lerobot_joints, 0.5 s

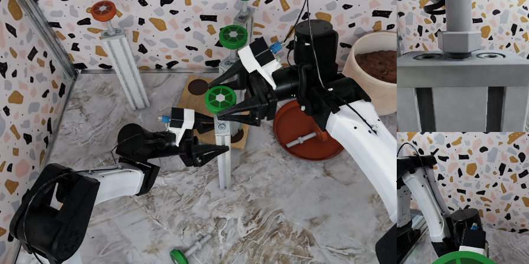R joints 21 109 101 -11 -85 -17, 350 8 383, -27 96 -4, 96 27 0, 61. L joints -22 111 52 79 63 -17, 352 8 249, 8 -98 16, -100 -8 0, 61. Camera 0 -10 853, 51 10 -85, 6 -100 -8
{"right_j1.pos": 20.8, "right_j2.pos": 108.6, "right_j3.pos": 101.4, "right_j4.pos": -10.6, "right_j5.pos": -84.8, "right_j6.pos": -16.7, "right_grip.pos": 66, "left_j1.pos": -22.1, "left_j2.pos": 111.2, "left_j3.pos": 52.5, "left_j4.pos": 78.6, "left_j5.pos": 63.0, "left_j6.pos": -17.5, "left_grip.pos": 65}

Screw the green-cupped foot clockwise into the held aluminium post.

{"right_j1.pos": 20.6, "right_j2.pos": 108.6, "right_j3.pos": 101.4, "right_j4.pos": -10.6, "right_j5.pos": -84.8, "right_j6.pos": -16.6, "right_grip.pos": 57, "left_j1.pos": -22.2, "left_j2.pos": 111.2, "left_j3.pos": 52.5, "left_j4.pos": 78.7, "left_j5.pos": 63.1, "left_j6.pos": -17.4, "left_grip.pos": 22}
